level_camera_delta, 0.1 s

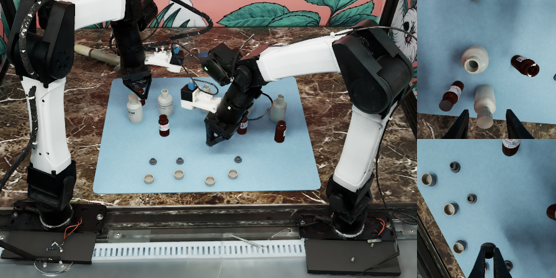R 11 789 760, -38 92 3, 45 16 88, 10. L -160 758 901, 12 99 0, 15 -2 -99, 43. Camera 862, 0 72 69, 100 0 0

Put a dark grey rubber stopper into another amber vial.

R491449518519482542490 L535455490507477456502
